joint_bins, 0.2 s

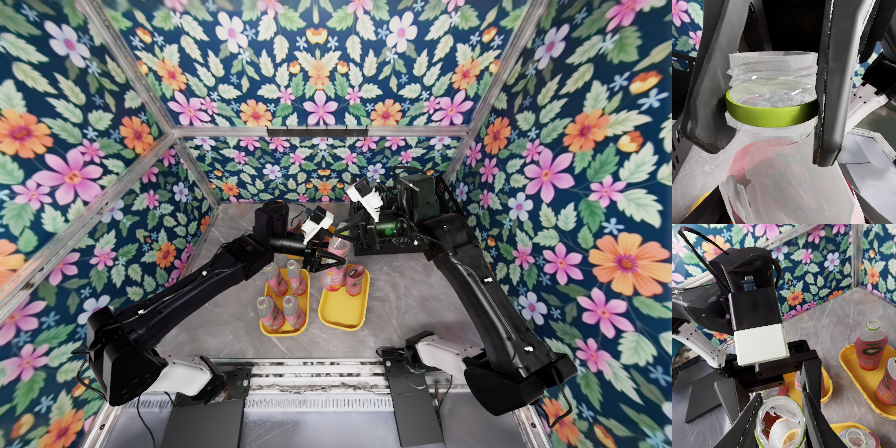R joints 15 69 85 -47 -57 -6, 246 -95 404, 23 92 -31, 87 -34 -36, 28. L joints -42 90 78 -7 57 0, 224 -91 341, -19 -96 -19, -95 13 29, 63. Camera -56 -50 803, 63 -7 -78, -11 -99 0

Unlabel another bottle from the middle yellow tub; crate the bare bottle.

125 136 147 114 125 125 0 128 124 110 141 128 127 164
